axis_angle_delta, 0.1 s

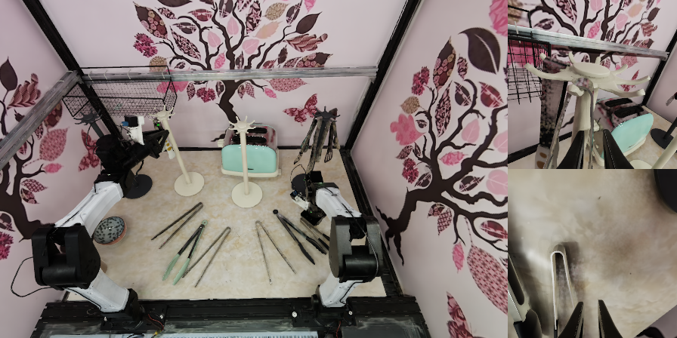R 317 -329 53, 13 -16 -98, 65 -73 20, 15. L 507 219 348, 82 -57 1, -56 -81 16, 19. Camera -108 -95 883, 64 0 -77, -2 -100 -2

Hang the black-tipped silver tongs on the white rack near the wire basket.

right position: -3.2 0.8 0.5; rotation: 0.67 0.52 -0.53 11.3; gripper: 1.5
left position: -1.2 0.6 -0.3; rotation: -0.01 0.99 -0.14 0.4; gripper: 2.0
